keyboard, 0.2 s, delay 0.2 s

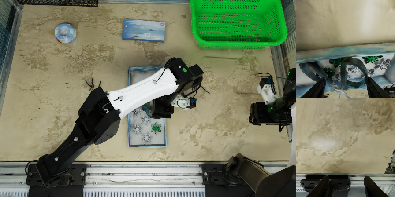R 383 742 172, 0 100 -1, 100 0 0, 55. L 44 806 230, -22 97 -10, -4 -11 -99, 70. Camera 870, 1 95 31, 100 -1 0

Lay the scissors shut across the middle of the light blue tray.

-
